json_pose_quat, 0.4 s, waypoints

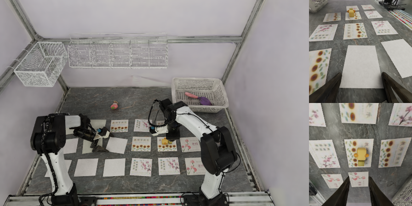R 299 -162 91, 0 -1 -100, 100 0 0, 40. L 303 189 13, -14 -83 -54, -99 16 1, 89. Camera -109 -56 883, 63 -2 -78, -2 -100 1
{"right": {"position": [0.299, -0.162, 0.091], "rotation": [0.002, 0.709, 0.705, -0.005], "gripper": 0.040}, "left": {"position": [0.303, 0.189, 0.013], "rotation": [0.369, 0.570, -0.667, 0.308], "gripper": 0.089}}

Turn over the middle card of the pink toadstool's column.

{"right": {"rotation": [0.002, 0.710, 0.705, -0.004], "gripper": 0.041}, "left": {"position": [0.303, 0.190, 0.029], "rotation": [0.366, 0.568, -0.671, 0.304], "gripper": 0.085}}
